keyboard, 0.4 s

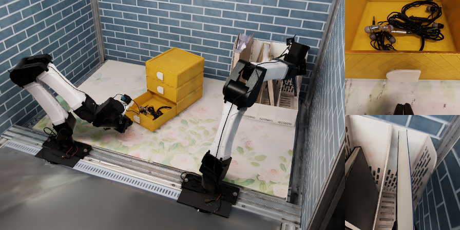R 503 659 1220, 38 38 85, 92 -28 -29, 8. L -187 874 1113, 52 58 63, 77 0 -63, 0. Camera 919, 0 60 80, 100 0 0

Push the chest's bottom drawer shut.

R> a4 r5 s11 x8 L> d5 r1 w5
